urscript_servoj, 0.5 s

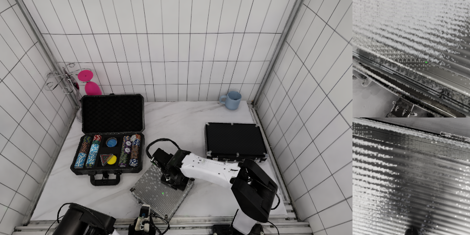R joints 55 95 64 -53 0 80, 178 -49 79, 7 8 -99, -42 -90 -10, 0. L joints -108 112 44 -45 -57 -110, 73 68 16, 86 -6 -51, -13 -99 -10, 29. Camera -126 -59 881, 65 -1 -76, -1 -100 -1
servoj([0.9643, 1.6570, 1.1241, -0.9201, -0.0040, 1.3938]) # right
rq_move(255) # right
servoj([-1.8818, 1.9575, 0.7649, -0.7836, -0.9956, -1.9177]) # left
rq_move(176) # left

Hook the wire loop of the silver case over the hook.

servoj([0.9649, 1.7054, 1.0831, -0.9273, -0.0102, 1.3835]) # right
servoj([-1.8689, 1.9444, 0.7618, -0.7844, -0.9951, -1.9131]) # left
rq_move(178) # left
